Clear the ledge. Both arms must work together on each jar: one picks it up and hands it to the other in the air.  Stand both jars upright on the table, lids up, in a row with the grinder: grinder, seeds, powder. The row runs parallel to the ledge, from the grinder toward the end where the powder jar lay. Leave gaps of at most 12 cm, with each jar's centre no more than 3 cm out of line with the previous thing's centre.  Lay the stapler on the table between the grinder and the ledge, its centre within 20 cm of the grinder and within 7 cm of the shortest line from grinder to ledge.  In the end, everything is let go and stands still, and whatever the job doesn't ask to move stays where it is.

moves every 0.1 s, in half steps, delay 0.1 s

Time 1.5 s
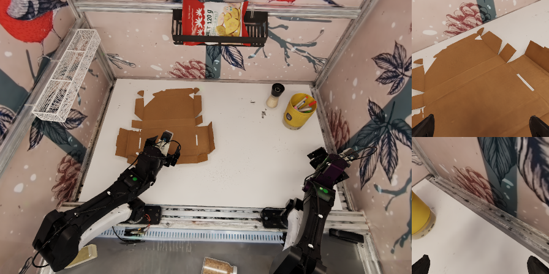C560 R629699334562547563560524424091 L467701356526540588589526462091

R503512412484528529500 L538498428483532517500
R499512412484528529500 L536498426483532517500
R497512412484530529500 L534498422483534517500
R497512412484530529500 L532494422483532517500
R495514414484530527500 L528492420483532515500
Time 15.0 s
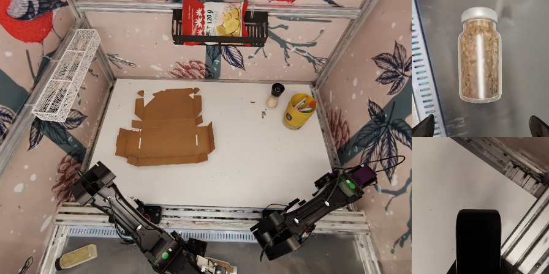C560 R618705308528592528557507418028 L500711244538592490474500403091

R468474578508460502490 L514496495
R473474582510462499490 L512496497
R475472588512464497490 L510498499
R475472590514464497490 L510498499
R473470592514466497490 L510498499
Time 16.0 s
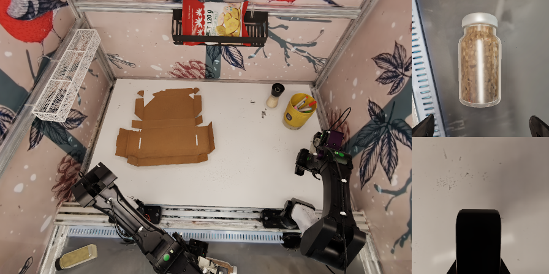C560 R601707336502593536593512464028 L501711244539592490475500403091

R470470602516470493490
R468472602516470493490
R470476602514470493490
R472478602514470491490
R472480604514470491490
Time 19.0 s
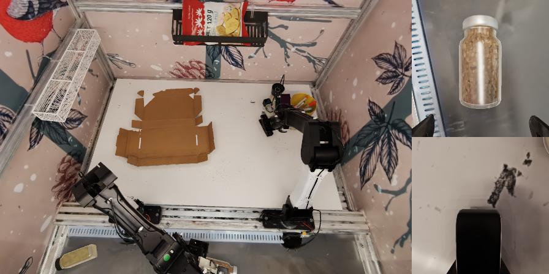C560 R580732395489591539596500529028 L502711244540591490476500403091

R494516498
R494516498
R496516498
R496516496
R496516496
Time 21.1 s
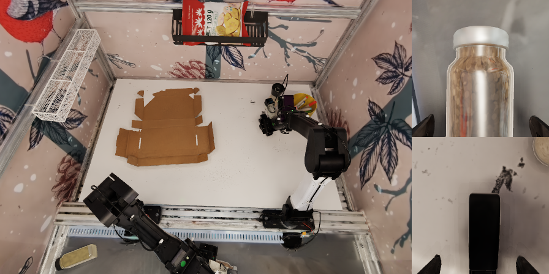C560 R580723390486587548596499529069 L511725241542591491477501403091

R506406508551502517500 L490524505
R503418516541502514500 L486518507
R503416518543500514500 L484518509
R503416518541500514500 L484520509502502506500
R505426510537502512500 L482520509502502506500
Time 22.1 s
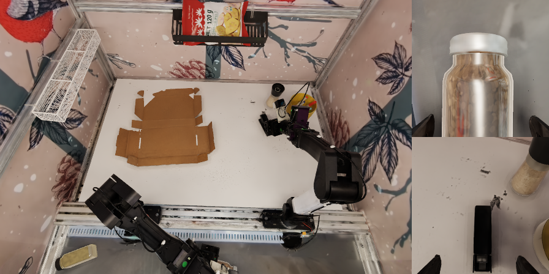C560 R581711388478567571595499530069 L511725241542590490477500403091

R504440506527502509500 L482520509502502506500
R504440506526502507500 L482520509502502506500
R506442508522502507500 L482520509502502506500
R507446510518502505500 L482520509502502506500
R507452512516502505500 L482520509502502506500
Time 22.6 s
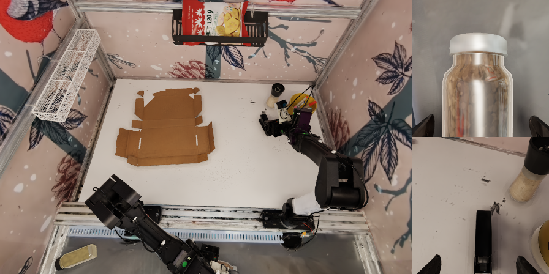C560 R581708387476561576595499531069 L511726241542590490477500403091

R505458510512502505500 L486516509502502506500
R504458508512504505500 L492508502
R506460508512504503500 L496504500
R506460508512504503500 L498502500
R506460508512504503500 L498502500
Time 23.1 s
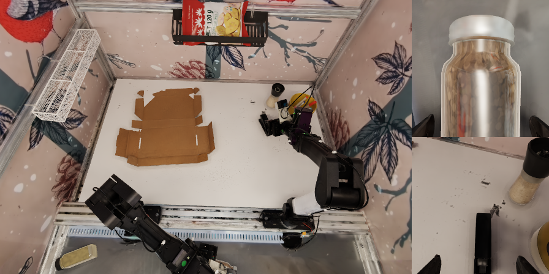C560 R581707387476560577595499531069 L510728242540591491477501403091

R506460508512504503500
R506460508512504503500 L498502500
R506460508512504503500 L498502500
R506460508512504503500
R506460506510504503500
R506466506510502503500
R504476506506502502500
R504486506
R502488504
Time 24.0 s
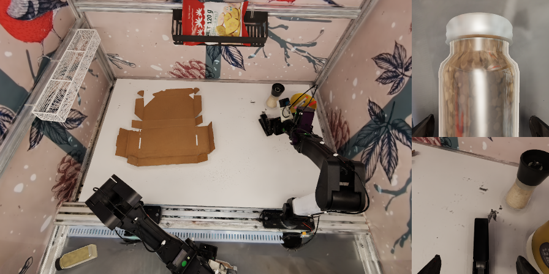C560 R581704388476557579596499530069 L509728242540591491476501403091

R502488504
R502488504
R502488504
R502488504
R502488504
R502488504
R502490504
R500492504
R500492504
R500492504
R498492504 L500500500500500498460
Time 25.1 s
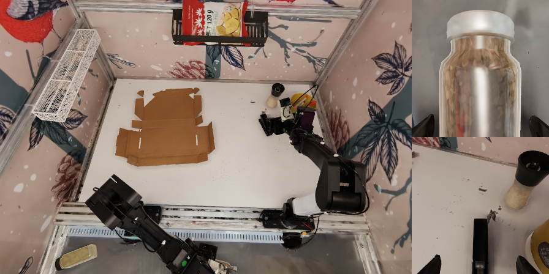C560 R582703388477556579596499529069 L509728242540591491476501403091

R498494504 L500500500500500498460
R498492504 L500500500500500498460
R498492504 L500500500500500498460
R498492504 L500500500500500498460
R498492504 L500500500500500498460
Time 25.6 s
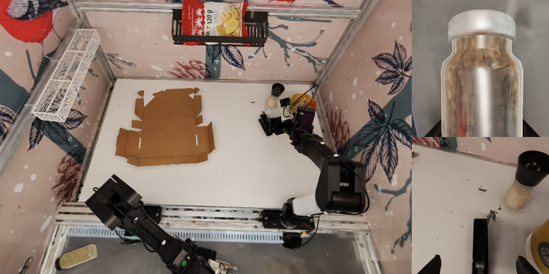C560 R582703388477556579596499529069 L509728242540591491476501403062

R498492504
R498494504
R498494504
R500498502
hold
hold
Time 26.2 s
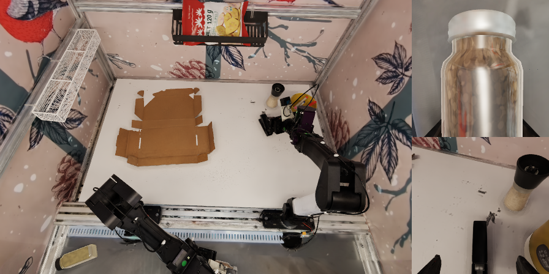C560 R582702388477556580596499529069 L509728242540591491476501403062

hold
R481498489498494506522 L502478500
R465494480497490510522 L504456500
R444488465495484516512 L507432510498498496490
R427492452491480519500 L513408517498496492490
R417500443485474523500 L524394531493492482490
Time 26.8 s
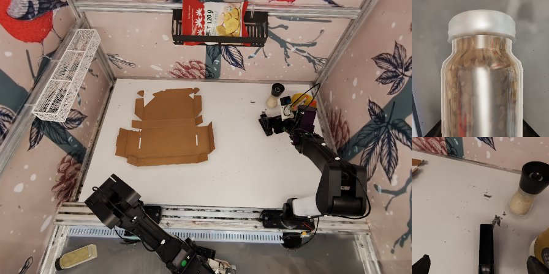C560 R578698387471553580595502533090 L508727244537592493476502403062

R414512437481474523500 L537388544491486474490
R418520433477474523500 L537398558490484471490
R416524429475474523500 L532410568494482470490
R418520429475474523500 L524422575496482470490
R420518428475474523500 L516432577498482470490
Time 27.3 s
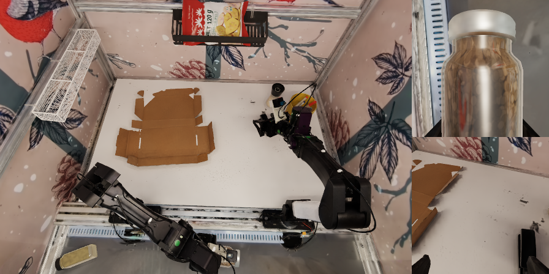C560 R563692378452550572587515547090 L511712254548587493486500401062

R420518428475474523500 L515434579498482470490
R422518428475474521500 L517432579498482468490
R422518426475472521500 L519430579498480464490
R424516428475472521500 L519432579498480462490
R426514428475472519500 L519434579498478462490
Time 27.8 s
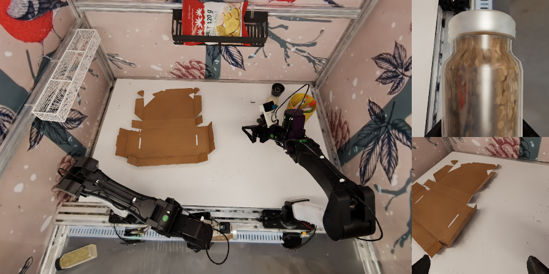C560 R548689368434546560575530559090 L510706271558582500499501400062

R428512428475472519500 L521432579498478460490
R428510426475472519500 L519434581500478458490
R430510428475472517500 L515438581500478458490
R430510428475472517500 L513440581502478458490
R430508430477472517500 L513442579502478458490
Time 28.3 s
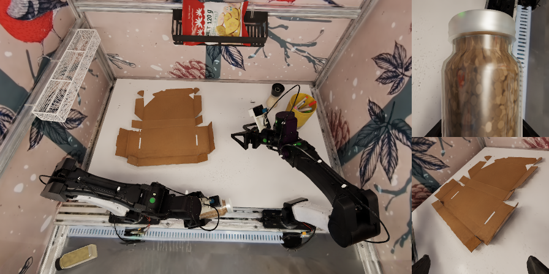C560 R534685357420541543559544568090 L507703289566574512516501401062

R434504432479472515500 L510444578502480458490
R436500436481474515500 L510444578501480456490
R445498443483476513500 L510444578503480456490
R449498449485478513500 L510442576505482454490
R457500456487480511500 L510438576509484453490
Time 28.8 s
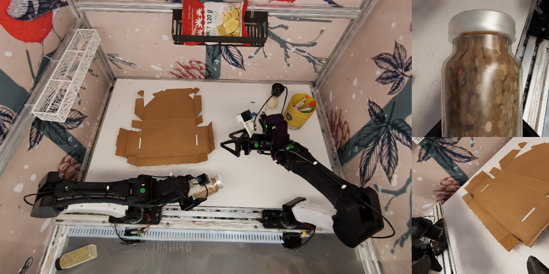C560 R522682346410536525542556571090 L501704307570566526535500406062

R462502462488482509500 L508436578511484451490
R470506470490486505500 L511428580515486449490
R475510475490488503500 L511422580519488449490
R481512483492492500500 L512412575523492447490
R487514491494494500500 L516402569527496448490
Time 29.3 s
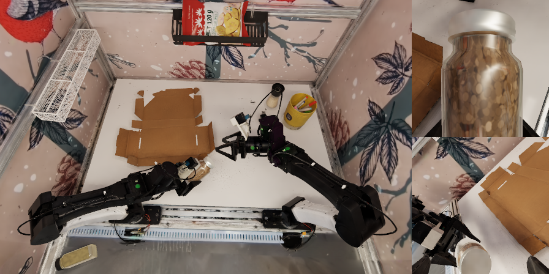C560 R516679341407532516533561572090 L495707324571557542552497415062

R490514495 L525400547525502452490
R492514496 L530394538527506454490
R492516496 L530394534528508458490
R492516496 L526398537528508460490
R492516496 L526406527524508467490
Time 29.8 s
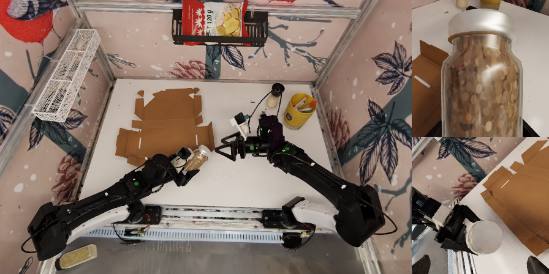C560 R516679340406531515532562571090 L493703334575544549557494418062

R492516496 L527408518524510469490
R492516496 L529408514524510469490
R494514496 L525408519524508469490
R498510496 L523408521524506469490
R500506498 L523406521524508471490
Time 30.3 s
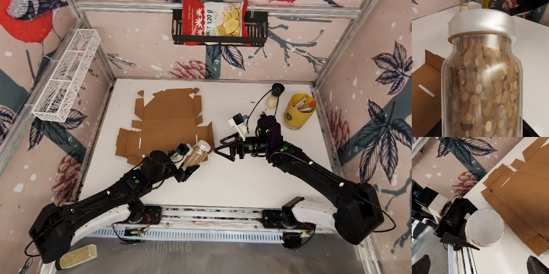C560 R515680340406532514532563571090 L494700336577540550557493418062

R500506498 L525406519524508471490
R500508498 L525408517524508473490
R500508498 L525408513524508473490
R502508498 L525408511524508473490
R502508498 L523410509525508475490
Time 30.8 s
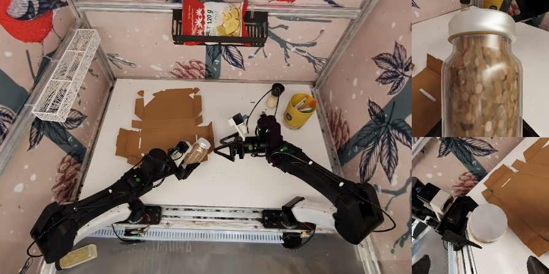C560 R515680340406531513531563571090 L494699338578538550557493418062

R502508498 L523412509525508475490
R502508498 L521414509523506477490
R502508498 L521414509523506477490
R502508498 L521416509523506477490
R502508498 L521416509523506477490
R502508498 L521416509523506477490
R502508498 L521416509523506477490
R502506498 L521416509523506477490
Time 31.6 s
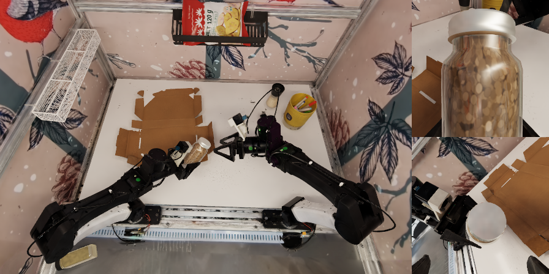C560 R515680340406532513531563571090 L494699338578537550556493417062

R500504500 L519418509521506477490
L517424509519504479490
L512436507517502483490
L508448508513502487490
L506454508511500487490
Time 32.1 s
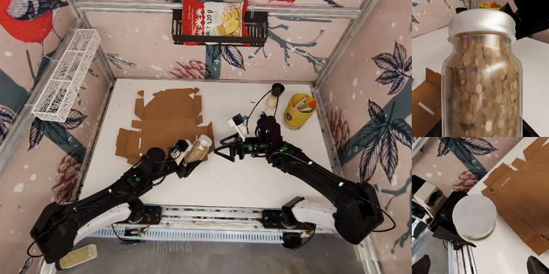C560 R515681340406532513531563571090 L496694338581531550554494416062

L506454506511500487490
L506454508511500487490
L506454508511500489490
L506454508511500489490
L506454508511500489490
L506456508511500489490
L506458506511500489490
L504460506509500489490
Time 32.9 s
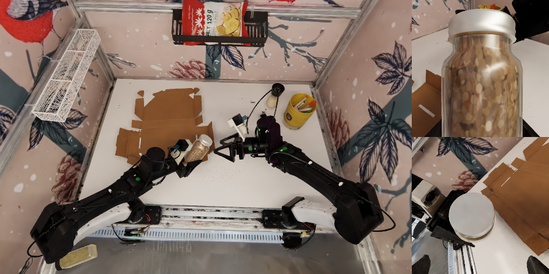C560 R515681340406532513531563571090 L496693338582529550553494416062

L504466504508500492490
L504468504508500492490
L504470504508500492490
L502472504508500492490
L502472504508500492490
R484494497504502496500 L502482502504500494490
R466488496508502494500 L502490502502500498490
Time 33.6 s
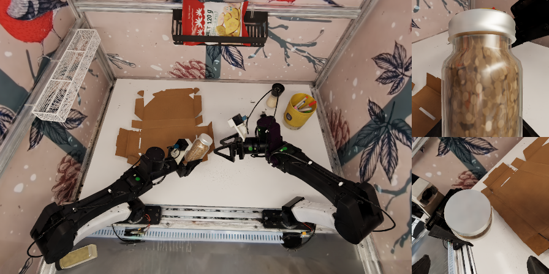C560 R514681340406532513531563571090 L497692338582528550553495416062

R448492503508504494500 L502490502
R445494517508506496500 L500490502
R459492526506510498500 L500490502
R464488528506510502500 L502490502
R466478530508510506500 L502490502
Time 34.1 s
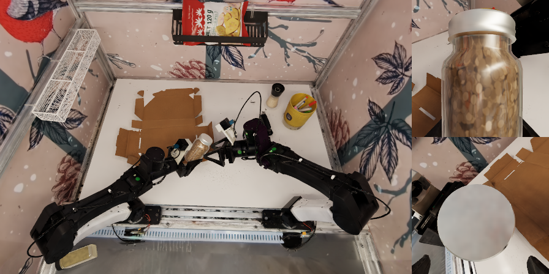C560 R506685337408538510533561572090 L497692338582528550553495416062

R464476528508510508500 L500490502
R467476526506508508500 L500490502
R471472524506508508500 L502490502
R473470524506508508500 L502490502
R475470521506508508500 L500490502
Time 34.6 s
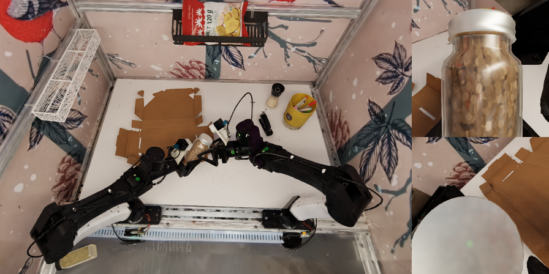C560 R501687338408539511534560573090 L497692338582528550553495416062

R477472521506508508500 L500490502
R477472521504508508500 L502490502
R479470521504506508500 L502490502
R485468521504506508500 L502490502
R489468519506506508500 L500490502
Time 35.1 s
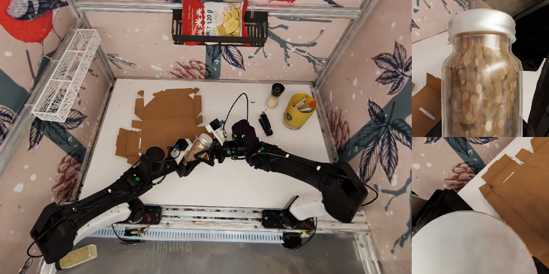C560 R498688339408539512534560573090 L497692338582528550553495416062

R491468517504506508500 L500490502
R491468517504506508500 L502490502
R491470517504506508500 L502490502
R493470516504506508500 L502490502
R493470516504506508500 L500490502
R493472514504506506500 L500490502
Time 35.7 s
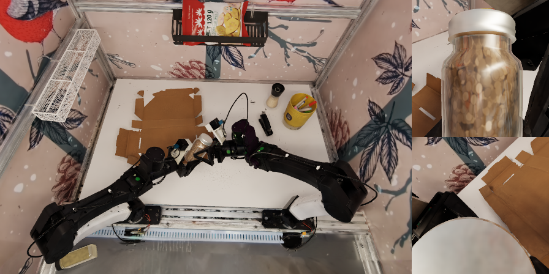C560 R497688339408538512534559573090 L497692338582528550553495416062

R493472514504506506500 L500490502
R493472514504506506500 L500490502
R493472514502506506500 L502490502
R493472514502506506500 L500492502
R493472514502506506500 L500494502
R493472514504506506500 L500496500
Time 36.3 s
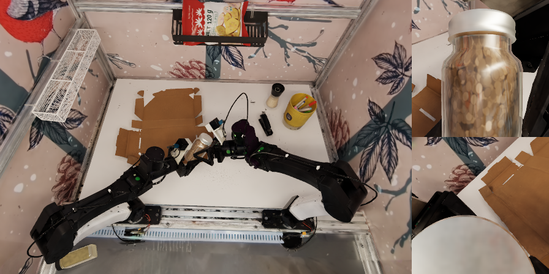C560 R497688339408538512534559573090 L497691339582528550553495416062

R493472514504504506500 L500496500
R495476512504504506500 L500496500
R495480510502504506500 L500496500
R497480510502504506500 L500496500
R497480510502504506500 L500496500
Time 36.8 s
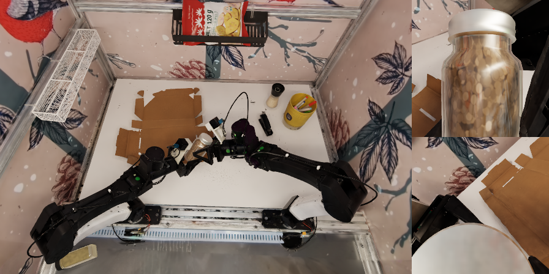C560 R497687340408537513534559573090 L497691339582528550553495416062

R497482510502504504500
R497482510 L500496500
R497482510
R497484510
R496482508
R496482508
R496482508
R496482508
R496482508502502504460
R496484508502502504460
R498488506502502504460
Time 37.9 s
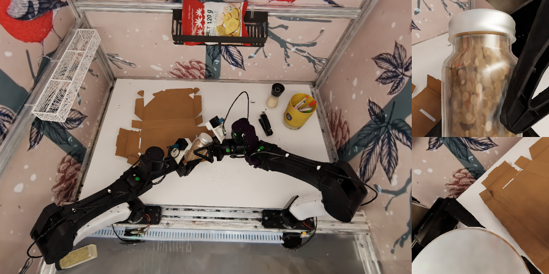C560 R496685340408536514534559573067 L497691339582527550553495416062

R501492510502504502460
R501492510502504502460
R501494510502504502460
R501492510
R501494510
R501494510
R501492510
R501494510
R501492510
R501492510
R501494510
R501494510
R501492510
R501492510
R501492510
R501492510
R501492510
R501494510
R500494508
R500492508
R500494508
R500492508
R500494506
R500492506
R500492506
R500494506
R500494506
R500494508
R500492508 L500500500500500500530
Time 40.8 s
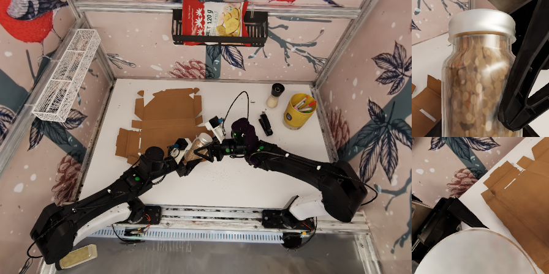C560 R496685340408536513533559573062 L497691339582527550553495416062

R500494506 L500500500500500500530
R500494506 L500500500500500500525
R498488502 L496528496492500506500
R498486500504498504490 L494550492487500513500
R498484498504496506490 L494550492487500513500
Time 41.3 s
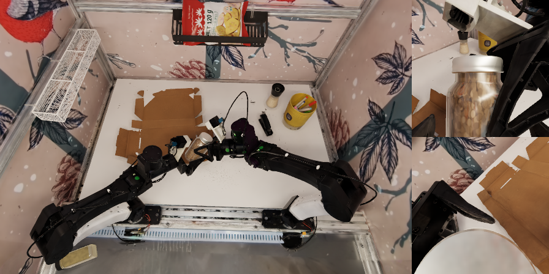C560 R497686341409537516537560571062 L498684340584519552553497415089

R496476500506496508490 L494552492487500513500
R494470500509496510490 L492552494487500513500
R492462498511494511490 L475546483487500513500
R492454500513494513490 L458540472487500513500
R492450500513494515490 L436538464485498515500
R492452500515494515490 L422548458481496519500
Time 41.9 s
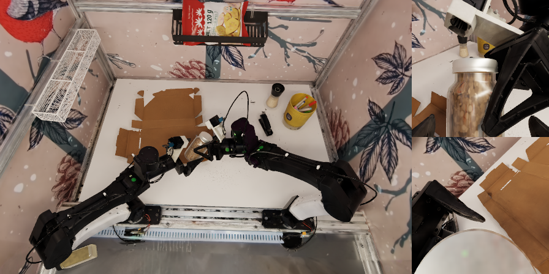C560 R496685342408537516536560572062 L495680338584514552553498415089

R503460516515498509490 L414580473464488528500
R514464533514502507490 L415606487450480535500
R525470555516508501490 L416622497436474538500
R534478570516512497490 L415628493430472534500
R536488574514512493490 L415622485430470530500
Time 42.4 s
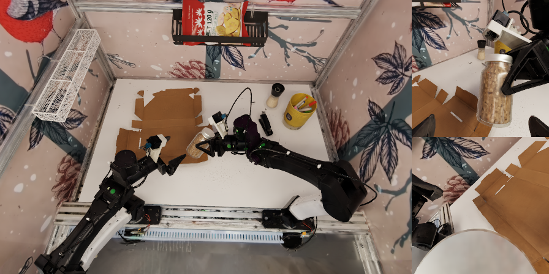C560 R499684347409537521540558571062 L478674338575515564565497424089

R540496574513512489490 L416616475429468524500
R542498572511512487490 L422612464431468518500
R542496572511512487490 L423610458431466514500
R542496572511512487490 L427608450430466510500
R542496572511512487490 L429606446430464506500
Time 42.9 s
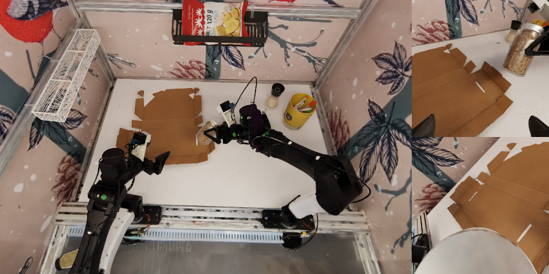C560 R508687362417544533554553566062 L461679339555533577583488446089

R544498572511512487490 L434602440432464504500
R546498571511510485490 L442598435434464500500
R546498571511510485490 L450596431436466498500
R546496571511510485490 L454592429438464494500
R546498569511510485490 L460590426439464491500
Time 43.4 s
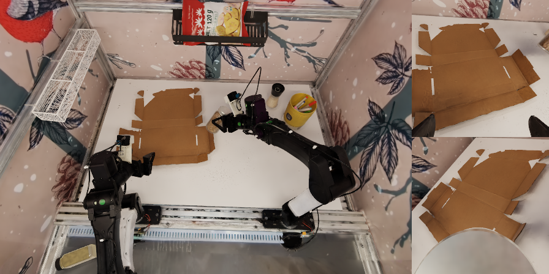C560 R518691377426552543567546559062 L445683336529549582596482477089

R546498569511510485490 L468588426441464487500
R548496571511510485490 L476586425443466485500
R550496573511512483490 L480584425445464481500
R550494573511512483490 L484580427445464479500
R550494573511510483490 L488578427446464475500
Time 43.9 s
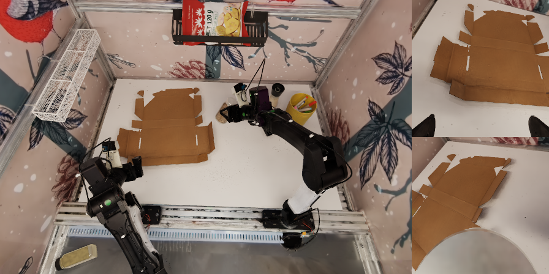C560 R527694392438559552578537551062 L432686330500560580598483512089

R550494573509510485490 L492576428448464473500
R550496573509510483490 L492576428450462471500
R552496573509512483490 L498574428452464469500
R552494571511512483490 L502572428454464467500
R552494571511512483490 L506570430456464466500
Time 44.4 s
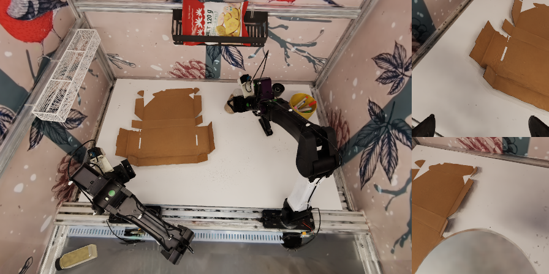C560 R537697406450564559586527543062 L421689322476571567588487545089

R554492573511512483490 L510566431460466464500
R556492575511512483490 L514564431464464462500
R556492573511512483490 L512562429466460460500
R558494571511514483490 L516560431467462456500
R558494571511514481490 L522558437471464456500
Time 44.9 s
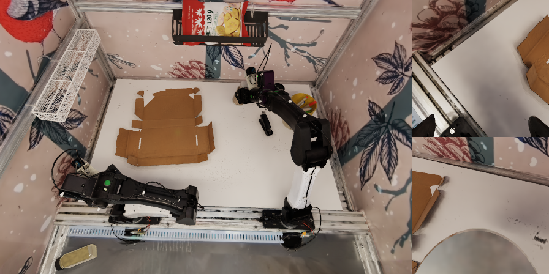C560 R548700420464567565593517534062 L410692311457579544568496573089

R560496571511514481490 L522558433475462453500
R562496573511514481490 L518556427479456455500
R564500568511514481490 L516554423483454455500
R564502564511516481490 L520550429488460457500
R551512549509512485490 L524550431492462458500
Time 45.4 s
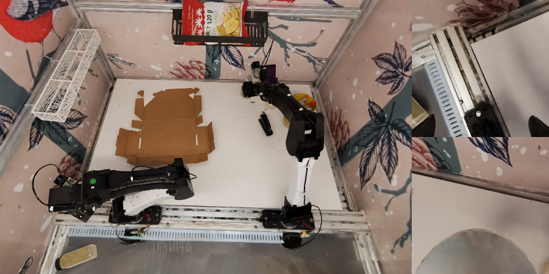C560 R559704434479568570597506523062 L402695296454587519541503591089

R540520538509508487490 L524548431496462460500
R524522527510502491490 L526548432502464464500
R513518523512500495490 L528550436506466466500
R507508520514498497490 L531550440510468471500
R505508516514498499490 L529550446514470473500
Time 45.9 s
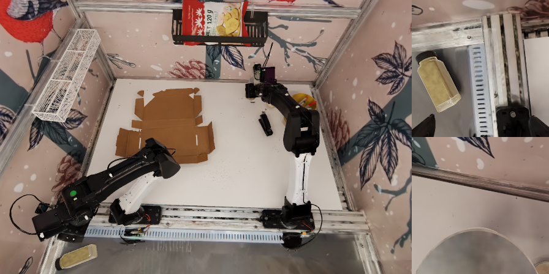C560 R564712438487570570598500518062 L397697277456590498512509599089

R505510514512498499490 L529550452519474479500
R505512512510498499490 L530552462521476481500
R505506512510498499490 L531548490523486483500
R504510508506496500490 L526546507525490487500
R504512506506496500490 L527546514527492488500
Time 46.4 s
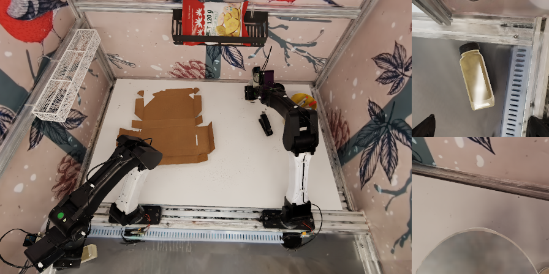C560 R564716438487569571598500518062 L395700258457589485492512599089

R504514504504498500490 L529548518529492488500
R506518500502498498490 L528548526531494488500
R508518498500498498490 L526548535531496488500
R508518498 L528550540533496488500
R506516496500498498490 L528548542533496488500
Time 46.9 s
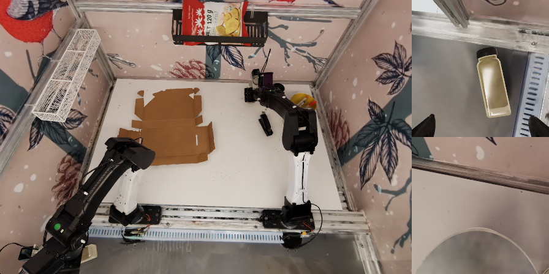C560 R564720437487571569598500518062 L394700251455587481485513598089

R506516496500498498490 L529550546533498486500
R506508500 L529552548535498486500
R506504500 L529552548535498486500
R504502502 L529552548535498488500
R504502502 L529552552535500486500
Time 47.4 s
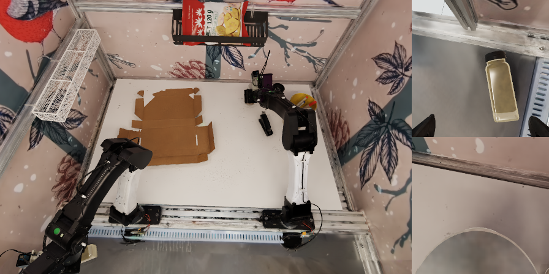C560 R564722437488572568598500518062 L394700248454586480482513597089

R504502502 L529550558535500486500
R504502502 L530550562535502484500
R504502502 L530550564535502484500
R504502502 L532552564535500484500
R504502500 L532552564535500484500
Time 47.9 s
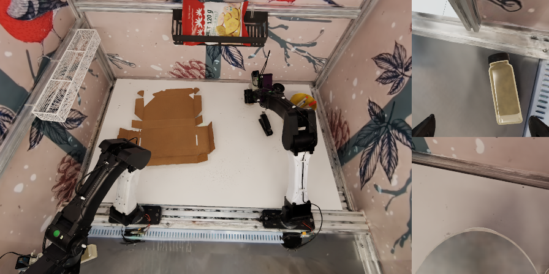C560 R564722437488572569598500518062 L394700247453586479481513597089

R504502500 L532552566537502484500
R504502498 L532552566537502484500
R502502498 L532552566537502484500
R502502498 L532552566537500484500
L532552566537500484500
R502502496 L532552566537500484500
L532552566537500484500
R502502496 L532552566537500484500
R502502496 L534552564535500484500
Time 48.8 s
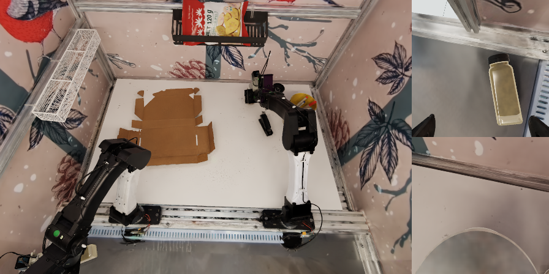C560 R565722437488571570598499518062 L394700247453586479482513597089

R502502496 L534552564535500484500
R502502496 L534552564535500484500
R500502496 L532550564535500484500
R502502496 L532548564535500484500
R502502496 L532548564535500484500
R500502496 L532548564535502484500
R500502496 L532548564535502484500
R500502496 L532548562535500484500
R500502496 L532548562535500484500
R502502496 L532548562535500482500
R500502498498500500526 L538560572537490482500
